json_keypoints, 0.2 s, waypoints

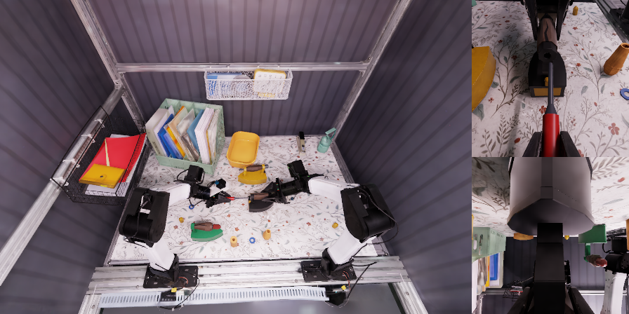R 287 -83 100, 0 86 -50, -100 0 0, 28. L 284 82 93, -2 -89 -45, -100 2 1, 15. Camera -118 57 883, 63 -2 -78, -4 -100 0
{"right": {"points": [287.1, -186.2, 160.7, 311.0, -82.5, 100.3, 263.2, -82.6, 100.3]}, "left": {"points": [286.8, 189.1, 147.5, 266.9, 82.6, 93.2, 301.5, 82.0, 92.7]}}

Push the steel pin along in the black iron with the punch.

{"right": {"points": [286.9, -186.8, 160.1, 306.8, -82.9, 100.2, 267.5, -82.7, 100.4]}, "left": {"points": [288.2, 196.3, 152.5, 277.0, 89.5, 98.1, 297.0, 89.3, 98.0]}}
